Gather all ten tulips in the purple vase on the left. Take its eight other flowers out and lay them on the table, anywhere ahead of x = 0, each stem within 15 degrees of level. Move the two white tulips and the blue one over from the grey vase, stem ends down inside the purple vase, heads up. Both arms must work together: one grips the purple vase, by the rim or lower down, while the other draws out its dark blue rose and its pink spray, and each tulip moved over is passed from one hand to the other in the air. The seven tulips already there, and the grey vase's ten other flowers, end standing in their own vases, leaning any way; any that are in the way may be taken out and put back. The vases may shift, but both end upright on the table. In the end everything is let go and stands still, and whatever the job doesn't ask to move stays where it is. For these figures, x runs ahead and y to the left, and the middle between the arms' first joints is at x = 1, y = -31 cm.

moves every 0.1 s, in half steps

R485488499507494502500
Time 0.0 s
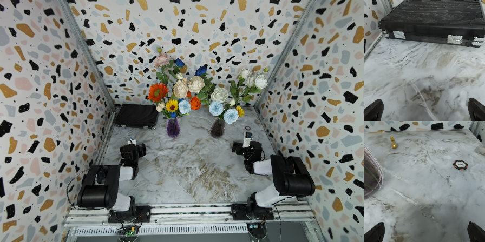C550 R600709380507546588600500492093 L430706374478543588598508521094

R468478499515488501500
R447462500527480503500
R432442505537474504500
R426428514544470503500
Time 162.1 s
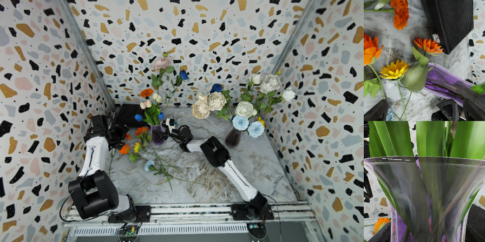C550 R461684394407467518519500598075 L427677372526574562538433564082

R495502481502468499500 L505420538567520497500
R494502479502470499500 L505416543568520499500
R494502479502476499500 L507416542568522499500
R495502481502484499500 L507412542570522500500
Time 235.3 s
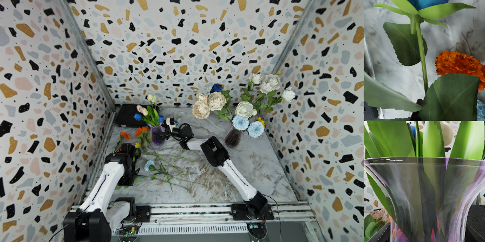C550 R461685392405468505506499600075 L436705319489599502497498600003

L489510483491516505500
L489508483491516505500
L489508481489516506500
L487512475488516507500
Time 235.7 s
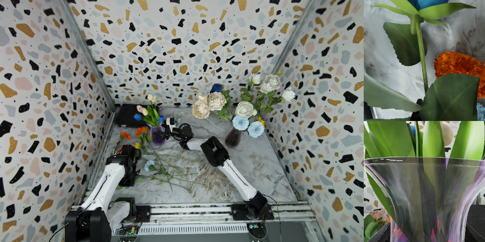C550 R461685392405468505506499600075 L436708320490599504498496600003

L487510475488516507500
L487510477488516507500
L487510477488516507500
L487506477488516507500
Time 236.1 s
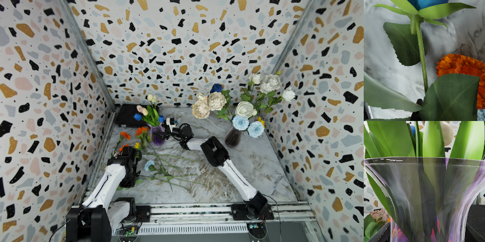C550 R461685392405468505506499600075 L436711319490599503498496600003

L487500477488516507500
L487494477488516507500
L489492474488516507500
L488492472488516507500
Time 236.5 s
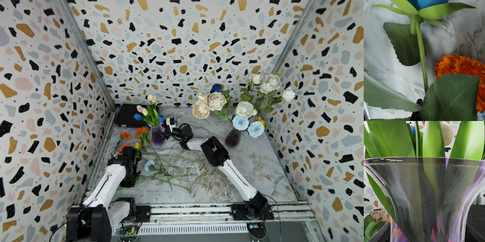C550 R461685392405468505506499600075 L436711320490599504498496600003

L488492472488516507500
L488492472488514507500
L489494476488512507500
L491494482491508505500
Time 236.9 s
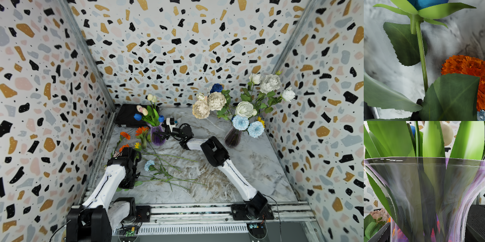C550 R461685392405468505506499600075 L435711317488599500503500600003

L495494491495504504500
L497494497
L499496503
L500496506
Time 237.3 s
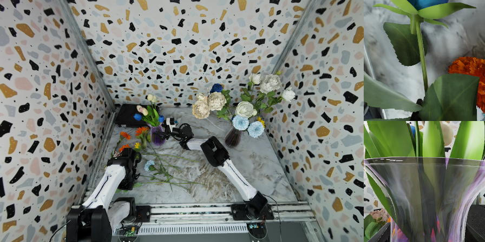C550 R461685392405468505506499600075 L434711315487599498505503600003

L501496508
L501498508
L502498506
hold
